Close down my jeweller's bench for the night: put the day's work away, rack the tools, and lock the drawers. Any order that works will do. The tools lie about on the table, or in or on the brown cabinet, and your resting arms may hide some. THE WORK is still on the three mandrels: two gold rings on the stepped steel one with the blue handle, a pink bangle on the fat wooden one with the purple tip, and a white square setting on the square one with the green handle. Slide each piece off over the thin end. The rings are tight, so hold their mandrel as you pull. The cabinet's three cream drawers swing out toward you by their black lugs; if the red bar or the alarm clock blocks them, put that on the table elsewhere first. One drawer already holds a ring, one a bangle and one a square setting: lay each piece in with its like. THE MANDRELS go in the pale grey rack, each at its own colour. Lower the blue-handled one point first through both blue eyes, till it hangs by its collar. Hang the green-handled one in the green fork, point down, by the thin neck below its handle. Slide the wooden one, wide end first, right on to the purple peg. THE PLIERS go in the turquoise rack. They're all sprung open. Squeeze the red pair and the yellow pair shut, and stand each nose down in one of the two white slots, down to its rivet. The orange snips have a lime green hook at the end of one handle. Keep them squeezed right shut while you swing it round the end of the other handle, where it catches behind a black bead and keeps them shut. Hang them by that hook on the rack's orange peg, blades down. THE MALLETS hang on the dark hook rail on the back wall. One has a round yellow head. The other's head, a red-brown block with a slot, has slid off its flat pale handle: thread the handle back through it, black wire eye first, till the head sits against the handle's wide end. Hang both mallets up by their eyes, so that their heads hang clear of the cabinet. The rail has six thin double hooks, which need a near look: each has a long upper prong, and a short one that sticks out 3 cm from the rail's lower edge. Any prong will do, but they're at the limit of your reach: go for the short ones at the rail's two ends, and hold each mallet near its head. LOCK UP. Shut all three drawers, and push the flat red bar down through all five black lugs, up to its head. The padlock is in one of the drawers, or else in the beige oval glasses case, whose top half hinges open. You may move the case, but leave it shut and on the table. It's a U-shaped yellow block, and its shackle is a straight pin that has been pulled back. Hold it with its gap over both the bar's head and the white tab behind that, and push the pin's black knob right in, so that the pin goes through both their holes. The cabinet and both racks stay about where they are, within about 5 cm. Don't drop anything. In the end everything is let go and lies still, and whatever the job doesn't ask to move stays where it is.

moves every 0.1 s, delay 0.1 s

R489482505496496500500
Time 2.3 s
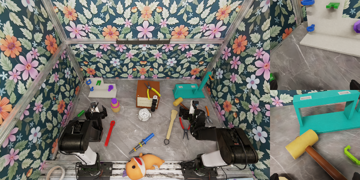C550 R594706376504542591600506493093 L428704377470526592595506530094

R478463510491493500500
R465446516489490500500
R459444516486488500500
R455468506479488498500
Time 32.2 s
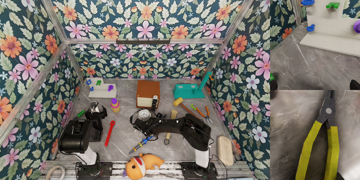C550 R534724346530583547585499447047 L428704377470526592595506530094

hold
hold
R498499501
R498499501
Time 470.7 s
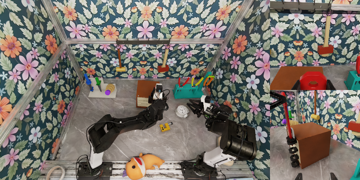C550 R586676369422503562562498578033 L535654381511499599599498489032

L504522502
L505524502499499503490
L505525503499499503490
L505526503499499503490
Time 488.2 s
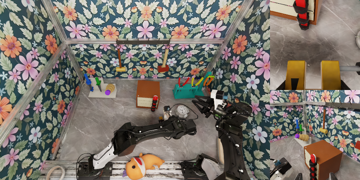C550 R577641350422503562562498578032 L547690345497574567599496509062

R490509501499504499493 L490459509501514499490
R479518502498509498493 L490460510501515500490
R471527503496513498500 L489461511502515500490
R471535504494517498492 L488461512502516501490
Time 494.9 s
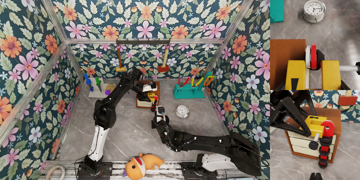C550 R531682354484527595599499517000 L527683381570571491488500401062

L506501502501498501490
L506501502
L506502502
L504503502
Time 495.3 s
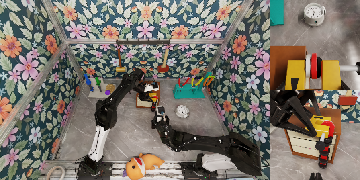C550 R531682354484527595599499517000 L530682381571570492488500401062

L501503502
L499503503
L498503503
L498503503
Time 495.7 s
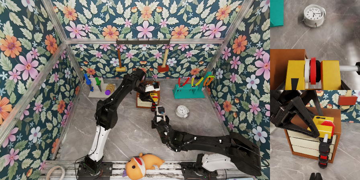C550 R531682354484527595599499517000 L530682381571570492489500401062

L498503503
L498503503
L498502502
L499502501
hold
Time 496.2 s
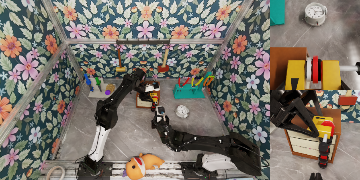C550 R531682354484527595599499517000 L530683381570571493490501401062

hold
hold
hold
R503500514
R505500526
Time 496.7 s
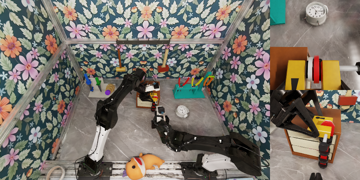C550 R531682354483528595598499518000 L530683382570571494490501401062

R504499525
R499499524
R495499521502498500500
R496499520
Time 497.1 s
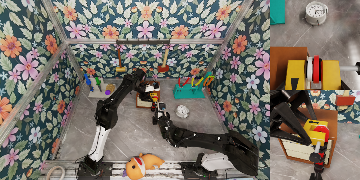C550 R533682361485528595599498517000 L530683381570571493490501401062

R498498519
R498497516
R497496515
R498498515
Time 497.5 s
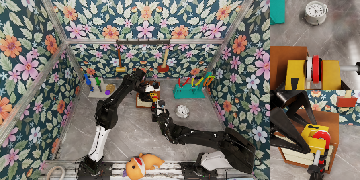C550 R534683366485528595599498517000 L530683382570571494490501401062

R498498516
R497498513 L499499497
R498498513 L499499496
R498498513 L499499496
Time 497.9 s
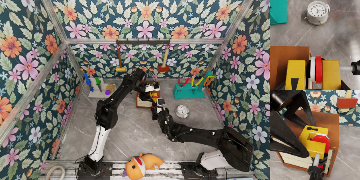C550 R534683368485528595599498517000 L530683382570572495490502400062

R498497513 L500499497
R498498514 L500499497
R498498514 L500498498
R498498514 L500498498
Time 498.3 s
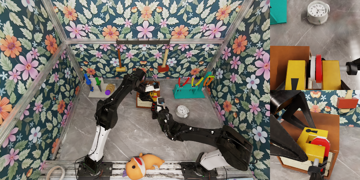C550 R534683370484528595599498517000 L530683382570572495490502400062

R498498511 L501498498
R499498508 L501498498
R499498507 L501498499
R499498507 L501498499
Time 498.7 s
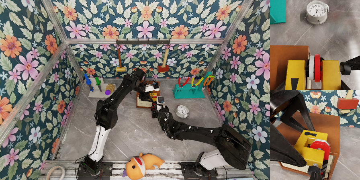C550 R534682371484528595599498517000 L530683382570572494490501400062

R499498507 L501498500
R499499506 L501498500
R498499504 L501498500
R499499502 L502498500
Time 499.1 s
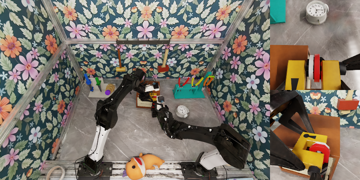C550 R534682373484527595599498517000 L529683382570571494490501400062

L502499499
L502499499
L502500498
L502500499
L502500499
R499500491 L502500498
R498500484 L502500498
R497501478 L502500499
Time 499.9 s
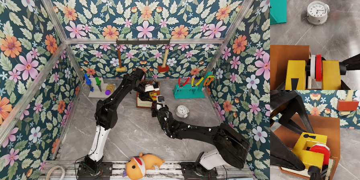C550 R533682373484526595599498517000 L530683382570571494490501400062

R499501479
R504502480 L498500503
R508506481 L498500504
R508509479498501499500 L498501504
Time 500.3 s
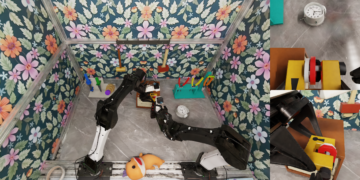C550 R531680369482524595598499518000 L530683381570571492489500401062

R507511479497501498500 L498500504
R507511480497502498500 L498501504
R507510481497502498500 L498500504
R508511481497502498500 L498501504
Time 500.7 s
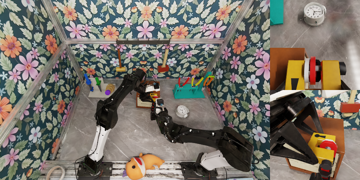C550 R530679366482524595598500519000 L530683381570571492489500401062

R509512484497502498500 L498500504
R509512487497502497500 L498500503
R509512489497502497500 L498501503
R509512489497501497500 L498500503
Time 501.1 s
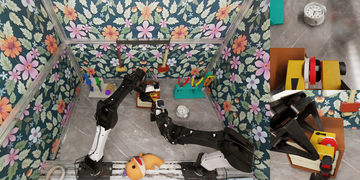C550 R530679365482524595598500518000 L530683381570571492489500401062

R508511490497501497500 L499501503
R508511489497501497500 L499500502
R506509492498501498500 L500500502
R504506495 L500500502
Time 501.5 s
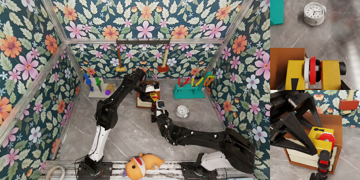C550 R532681362483526595598499518000 L530683381570571492489500401062

R503504498
L499500502
L500500502
hold
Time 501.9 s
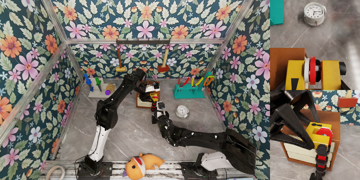C550 R533682362484527595599498517000 L530683381570571493489500401062

hold
hold
hold
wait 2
R499499500500500500531 L500501500499500499529
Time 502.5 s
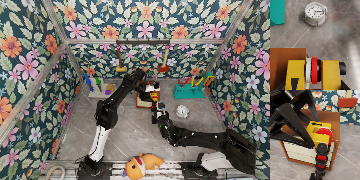C550 R533683362484527595599498517000 L530683381570571493490501401062

R499499500500500500531 L500501500499500499529
R499499500500500500521 L500501500499500500526
L500502498
L499502498
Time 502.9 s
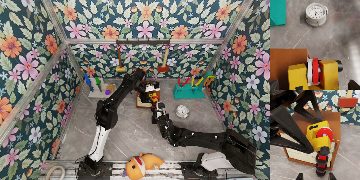C550 R533683362484527595598498517030 L531682382570571494490502401090

L499504497
R500499501500500500532 L492497498
R500499501500500500532 L486492499
R500499501500500500517 L482487500
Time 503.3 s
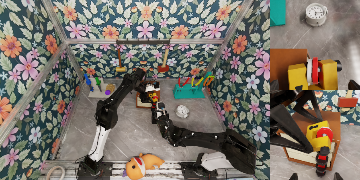C550 R533683362484527595598498517061 L530681381570571493490501401090

L484490501
R500499501500500500531 L486492499
R500499501500500500531 L489493496
R500499501500500500517 L491492496
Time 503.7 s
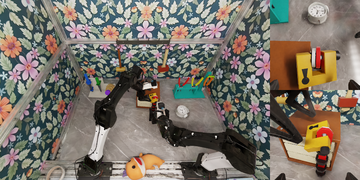C550 R533683362484527595598498517092 L525678382570571494491501400090

L491493497
L491494498
R499498501 L491495498
R499498500 L491495498
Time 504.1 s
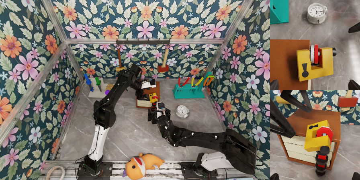C550 R533683362484527595598498517092 L523675382570571494491501400090

R499498500 L493497498
R499498501 L495499498
R499498501 L497501498
R499498500 L498501499
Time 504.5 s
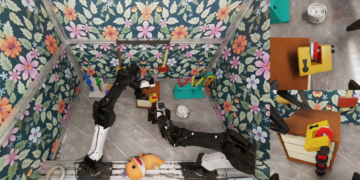C550 R532682362484527595598498517092 L522674382570572493490500400090

hold
hold
hold
hold
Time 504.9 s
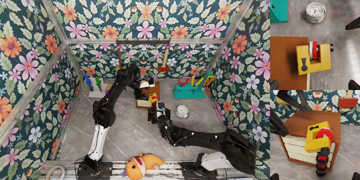C550 R532682362484527595598498517092 L521674382570571492490500401090

hold
hold
hold
hold
